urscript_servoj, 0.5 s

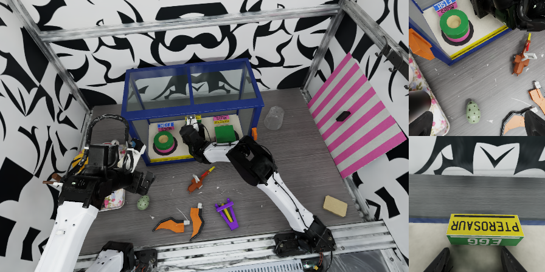R joints 42 149 101 22 36 15, 547 45 30, 93 3 -36, 4 -100 2, 56. L joints -12 55 57 -57 10 16, 237 225 219, 50 -29 -82, -50 -86 0, 94. Camera -93 30 889, 56 -4 -83, -10 -99 -3
servoj([0.7315, 2.6059, 1.7555, 0.3852, 0.6361, 0.2577]) # right
rq_move(106) # right
servoj([-0.2094, 0.9596, 0.9963, -1.0016, 0.1794, 0.2786]) # left
rq_move(2) # left

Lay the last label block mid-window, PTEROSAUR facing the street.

servoj([0.7371, 2.5115, 1.6653, 0.3908, 0.6671, 0.2850]) # right
rq_move(0) # right
rq_move(0) # left
